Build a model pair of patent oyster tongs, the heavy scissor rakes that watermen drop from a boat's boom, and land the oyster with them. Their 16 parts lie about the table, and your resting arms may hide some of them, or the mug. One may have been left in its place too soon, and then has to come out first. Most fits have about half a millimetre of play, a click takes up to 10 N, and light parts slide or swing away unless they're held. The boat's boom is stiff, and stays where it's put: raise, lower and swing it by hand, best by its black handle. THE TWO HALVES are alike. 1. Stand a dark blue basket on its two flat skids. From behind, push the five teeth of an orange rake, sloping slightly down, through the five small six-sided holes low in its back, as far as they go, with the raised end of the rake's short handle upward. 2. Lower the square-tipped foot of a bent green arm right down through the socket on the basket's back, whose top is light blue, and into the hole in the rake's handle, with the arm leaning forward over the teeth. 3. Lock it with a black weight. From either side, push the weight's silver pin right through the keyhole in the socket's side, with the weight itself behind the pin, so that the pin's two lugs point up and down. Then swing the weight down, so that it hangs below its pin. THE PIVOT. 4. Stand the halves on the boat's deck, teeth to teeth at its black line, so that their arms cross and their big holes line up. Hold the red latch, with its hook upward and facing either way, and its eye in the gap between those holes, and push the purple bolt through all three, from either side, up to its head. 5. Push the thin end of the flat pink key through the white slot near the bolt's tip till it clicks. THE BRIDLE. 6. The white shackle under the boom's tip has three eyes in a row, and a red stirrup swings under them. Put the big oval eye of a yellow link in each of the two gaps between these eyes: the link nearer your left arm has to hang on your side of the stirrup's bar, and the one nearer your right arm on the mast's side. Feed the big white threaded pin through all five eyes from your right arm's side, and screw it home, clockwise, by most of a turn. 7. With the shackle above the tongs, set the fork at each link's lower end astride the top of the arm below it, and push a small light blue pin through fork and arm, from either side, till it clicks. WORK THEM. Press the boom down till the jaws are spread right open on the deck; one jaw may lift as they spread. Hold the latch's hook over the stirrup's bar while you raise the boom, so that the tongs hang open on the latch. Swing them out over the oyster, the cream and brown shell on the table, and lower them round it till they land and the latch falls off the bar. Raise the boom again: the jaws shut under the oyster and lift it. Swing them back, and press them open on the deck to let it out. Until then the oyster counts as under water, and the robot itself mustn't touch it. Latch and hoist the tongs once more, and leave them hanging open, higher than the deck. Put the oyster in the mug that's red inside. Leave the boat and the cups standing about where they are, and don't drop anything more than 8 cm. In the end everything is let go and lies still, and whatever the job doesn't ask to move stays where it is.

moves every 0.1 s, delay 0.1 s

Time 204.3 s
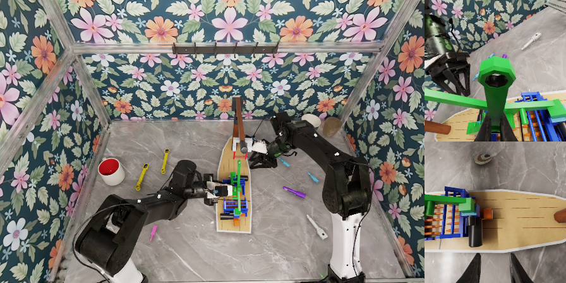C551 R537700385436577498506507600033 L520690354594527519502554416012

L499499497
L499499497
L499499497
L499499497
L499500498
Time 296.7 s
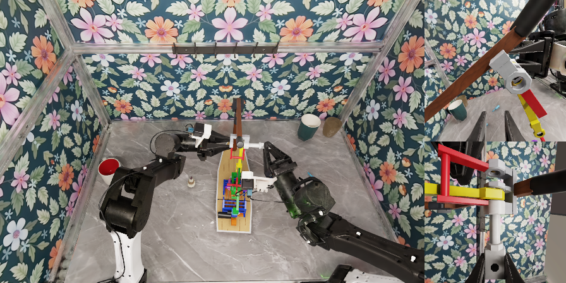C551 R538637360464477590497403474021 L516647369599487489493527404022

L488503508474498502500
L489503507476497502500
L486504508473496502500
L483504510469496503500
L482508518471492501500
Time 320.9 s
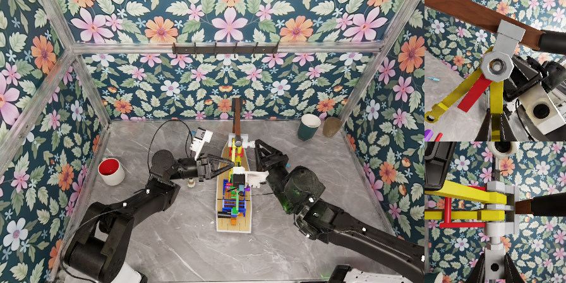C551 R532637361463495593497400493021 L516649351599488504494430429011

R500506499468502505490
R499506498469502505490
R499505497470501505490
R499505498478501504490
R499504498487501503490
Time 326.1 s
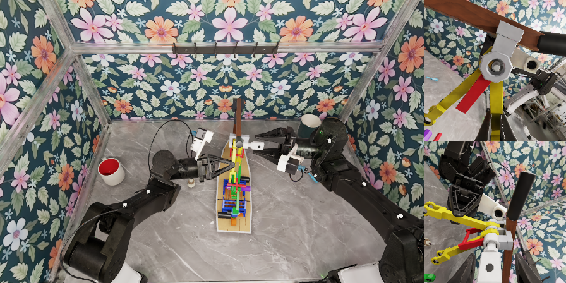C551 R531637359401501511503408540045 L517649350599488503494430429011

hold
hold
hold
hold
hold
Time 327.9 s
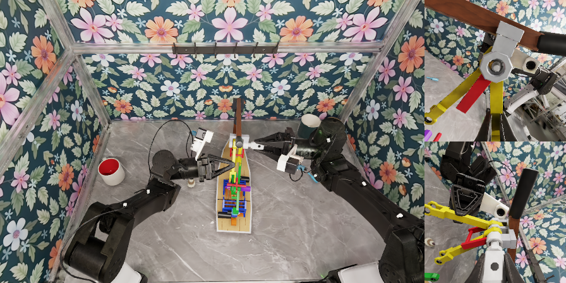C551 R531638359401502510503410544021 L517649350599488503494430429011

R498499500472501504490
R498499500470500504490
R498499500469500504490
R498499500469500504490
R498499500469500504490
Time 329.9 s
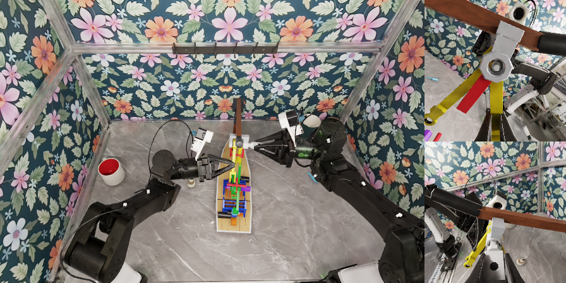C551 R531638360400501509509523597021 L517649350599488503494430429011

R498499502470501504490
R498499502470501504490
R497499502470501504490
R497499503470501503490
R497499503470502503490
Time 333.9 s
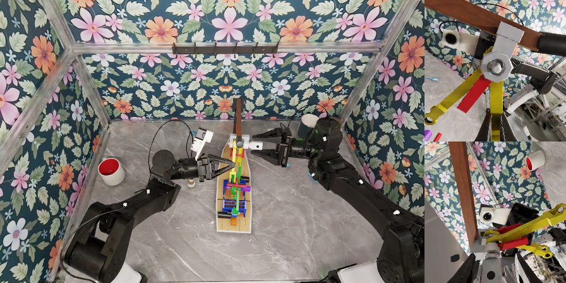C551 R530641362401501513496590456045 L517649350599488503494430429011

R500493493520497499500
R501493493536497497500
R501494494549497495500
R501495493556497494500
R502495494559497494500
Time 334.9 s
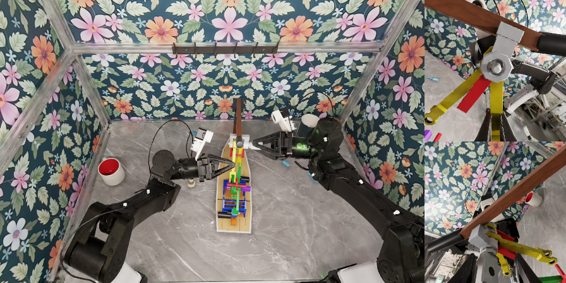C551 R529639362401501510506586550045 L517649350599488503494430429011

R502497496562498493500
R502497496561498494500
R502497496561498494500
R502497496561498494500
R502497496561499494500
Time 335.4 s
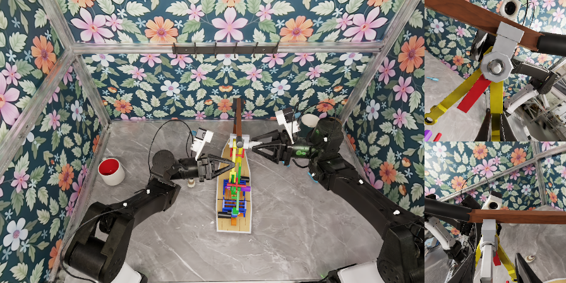C551 R529639361401502510510531595045 L517649350599488503494430429011

R503497497561499493500
R503498497560499493500
R503498497560499493500
R502498497559499494500
R503498497559499494500
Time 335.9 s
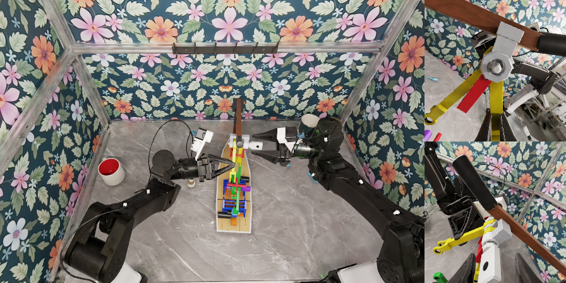C551 R529638361401502511509466594045 L517649350599488503494430429011

R503498497559499494500
R502499497559499493500
R502499497542499495500
R503499497526499497500
R503499497512499498500
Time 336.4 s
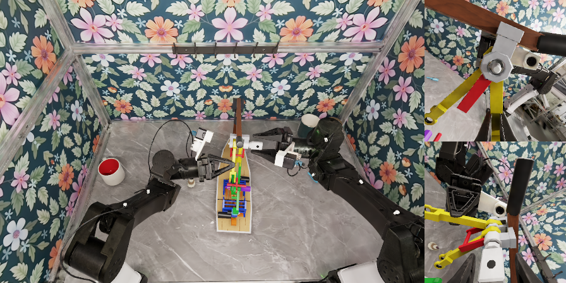C551 R529638361401502511504414550045 L517649350599488503494430429011

R502499497505499499500
R502499497
R503499497
R502499497
R502499497
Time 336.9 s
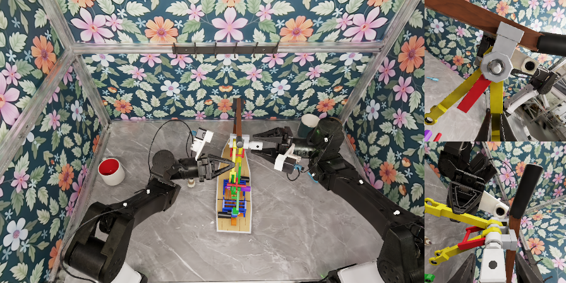C551 R529638360401502511503408540045 L517649350599488503494430429011

R501500499
hold
R501501501
hold
hold
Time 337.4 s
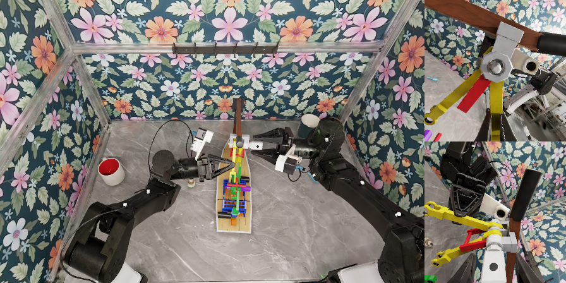C551 R529638359400502510502409540045 L517649350599488503494430429011

hold
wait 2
R500500501500500500464
R500500501500500500464
R500500501500500500481
R499500501500500500490
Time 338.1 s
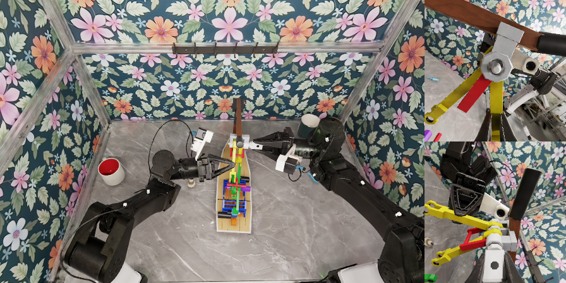C551 R530638359401502510502409541021 L517649350599488503494430429011

R499500501500500500490
R500500501500500500490
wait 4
R499500501492500501490
R499500501484500502490
R499500501478500502490
R499500501475500503490
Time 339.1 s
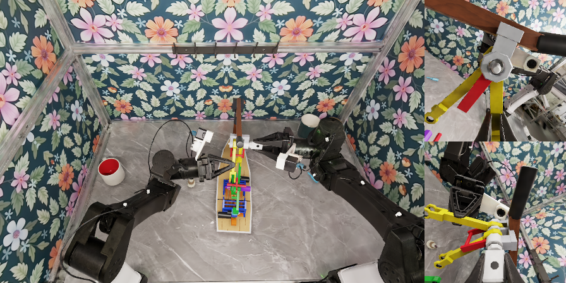C551 R530638359401502510503411546021 L517649350599488503494430429011

R499500501473500503490
R499500501471500503490
R499500501471500503490
R498500501471500504490
R498500501470500504490
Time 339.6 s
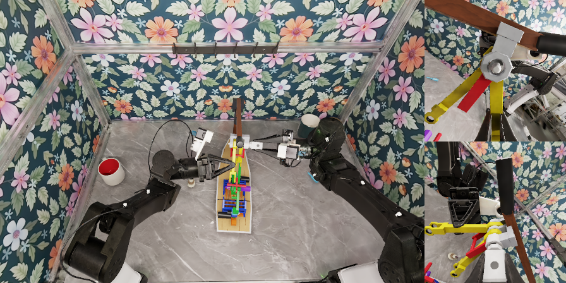C551 R530637359400502509505432573021 L517649350599488503494430429011

R498500501471500504490
R499500501472500503490
R498501501472500503490
R498500501472500504490
R498500501472500504490
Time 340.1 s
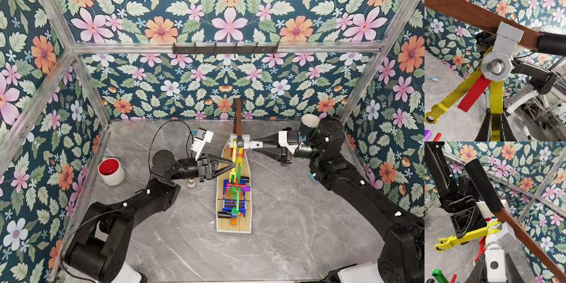C551 R530638360400502509507462592021 L517649350599488503494430429011

R498500501472500504490
R498501501473500504490
R498500501473501504490
R498501501473501503490
R499501501474501503490
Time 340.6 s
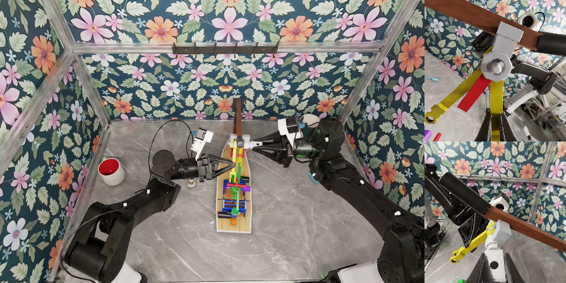C551 R530638360400502508508498600021 L517649350599488503494430429011

R499501501473501504490
R499501501473501504490
R498501501473501504490
R499501501481501503490
R499501501490501502490
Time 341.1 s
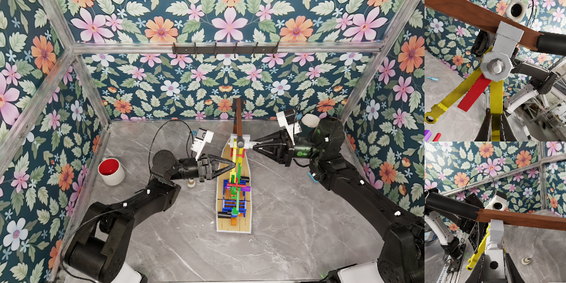C551 R530638360400501507508532594021 L517649350599488503494430429011

R499501502497501501490
R499501501
R499501501
R499501501
R499501502
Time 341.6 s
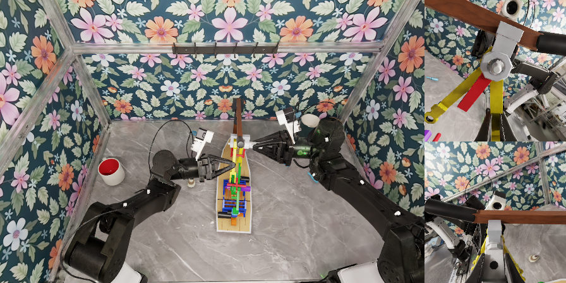C551 R530638360400501507507539592021 L517649350599488503494430429011

R499501502
hold
hold
hold
hold
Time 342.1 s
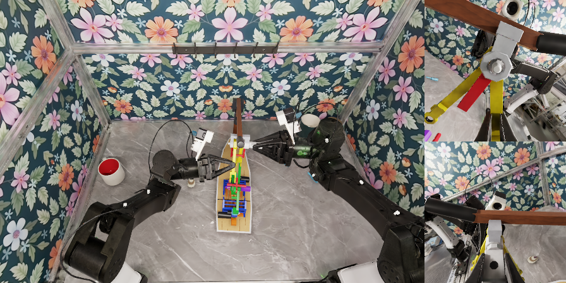C551 R530638360400501507507538592021 L517649350599488503494430429011

hold
R499501501494501501490
R500501501488501501490
R500501501482501502490
R500501501479501502490
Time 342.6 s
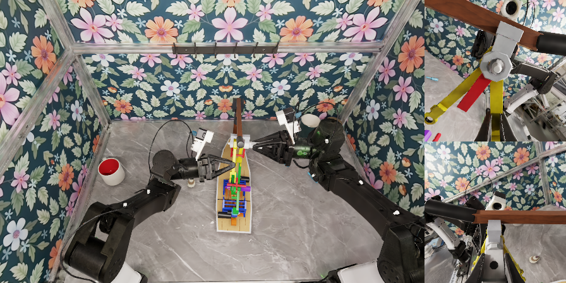C551 R530638360400500507507542591021 L517649350599488503494430429011

R500501501477501502490
R500501501477501502490
R500501501482501501490
R500501501488501501490
R500501501493501500490
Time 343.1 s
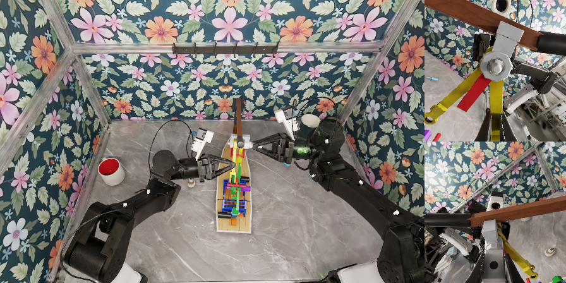C551 R530638360400500507506560580021 L517649350599488503494430429011

R500501501495501500490
R500501501496501500490
R500501501491501501490
R500500501485501501490
R500501501481501502490
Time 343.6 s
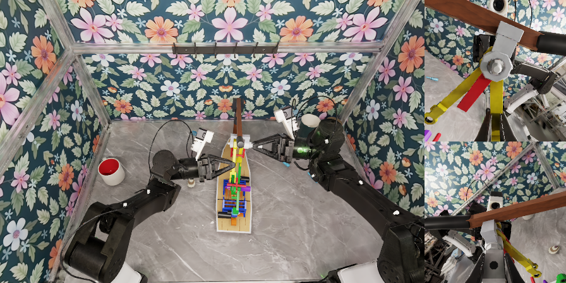C551 R529638360400500507506565576021 L517649350599488503494430429011

R500501501480501502490
R500501501479501502490
R500501501478501502490
R500501501481501501490
R500501501485501501490
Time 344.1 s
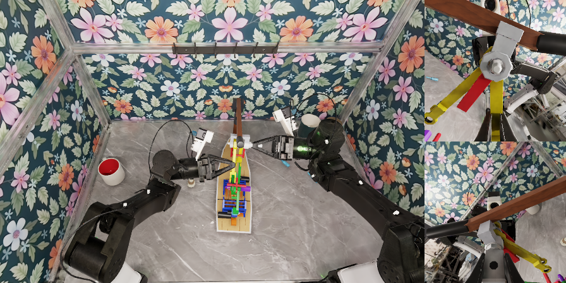C551 R529638360400499507504577564021 L517649350599488503494430429011

R500501501488501501490
R500501501489501501490
R500501502490501500490
R500501502490501500490
R500501501491501500520
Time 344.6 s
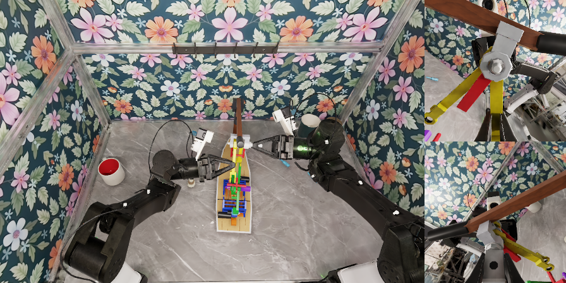C551 R529638360400499508504580560021 L517649350599488503494430429011

R500501501492501500520
R500501501495501500514
R500498496502498500500
R499497494506496500500
R499497494507496499500
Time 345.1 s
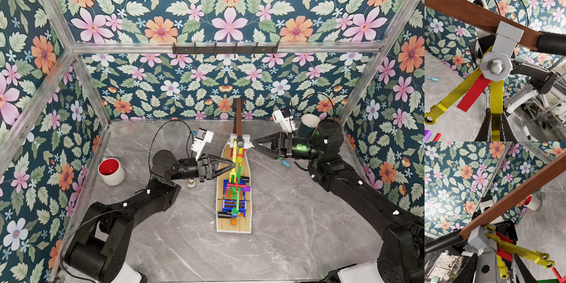C551 R530639362401500512506588547039 L517649350599488503494430429011

R500497494507496499500
R500497495506497500500
R513498494504498500500
R526498494
R530499494
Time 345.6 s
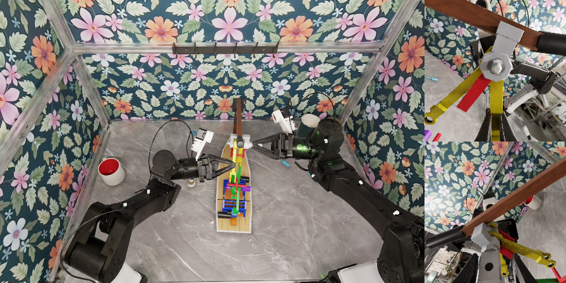C551 R530639361400500509505586551039 L517649350599488503494430429011

R528499494502501500500
R517500492507500500500
R511500492513501499500
R508499493519502499500
R507497494524503498500
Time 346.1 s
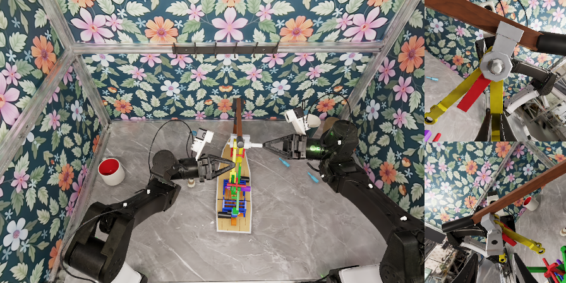C551 R538637360400499510505583556039 L517649350599488503494430429011

R506497495526504498500
R505497496528504498500
R504498496528505498500
R504498497528505498500
R503497498528506498500
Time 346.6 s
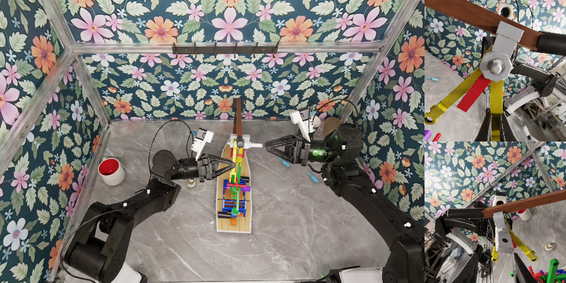C551 R538635357401498510507559580039 L517649350599488503494430429011

R502496499528507499500
R501496499528508499500
R500497499528508499500
R498496498528507498500
R497496498528507498500
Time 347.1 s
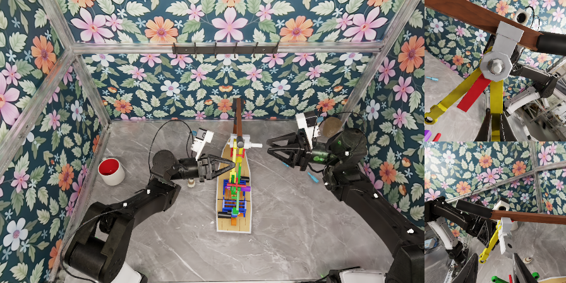C551 R539633355401496513512528595039 L517649350599488503494430429011

R496496498527508498510
R496498499527508499510
R495498499526508499506
R495498500526509499500
R495497499526509498500
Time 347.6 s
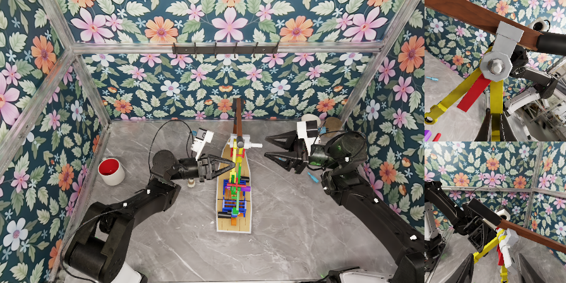C551 R536630353401493516516493598049 L517649350599488503494430429011

R495496499527509498500
R495496499527510498500
R494499500526510499500
R493500500525510499500
R492499501525510499500
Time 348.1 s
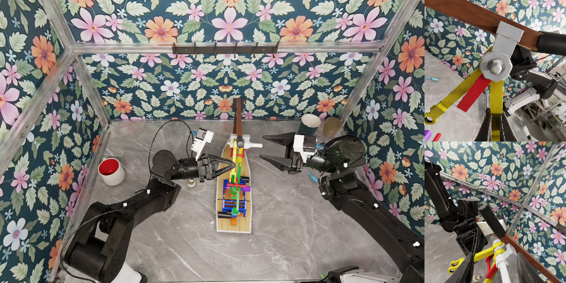C551 R533627350402489518521459589049 L517649350599488503494430429011

R493498501524510499500
R494498501521510499500
R496499502518510499500
R496500502515509499500
R496501503514509499500
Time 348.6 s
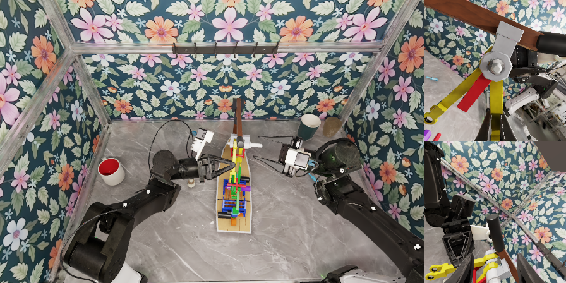C551 R529625348403484520525434571049 L517649350599488503494430429011

R495502503513509499500
R497503503510508500500
R499504504505507500500
R502505505502506500500
R502505505499505501500
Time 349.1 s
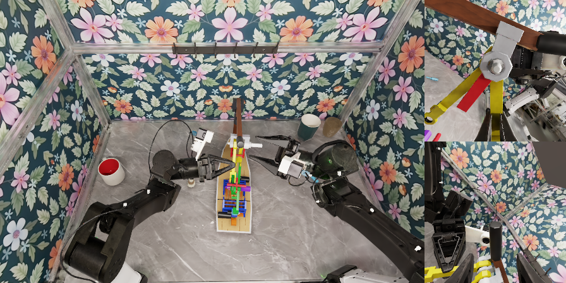C551 R526623347404482521527423558049 L517649350599488503494430429011

R502505504498504501500
R502505504497503501500
R502504503497502501500
R501502502
hold
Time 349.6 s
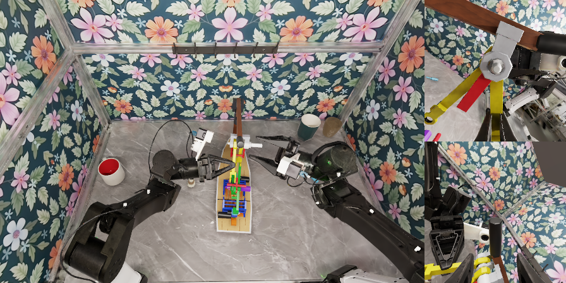C551 R527625348405482524529423557049 L517649350599488503494430429011

hold
hold
hold
hold
hold
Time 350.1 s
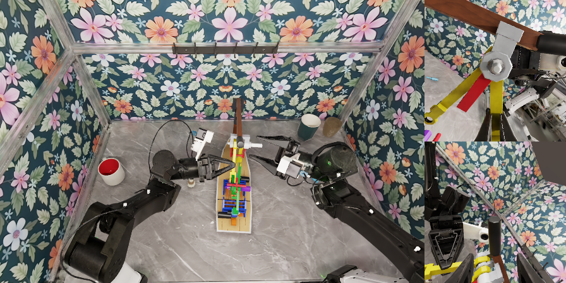C551 R527625348405482525530424558049 L517649350599488503494430429011

R491498502
R483496504
R481495506
R481495511
R484497512500503499500
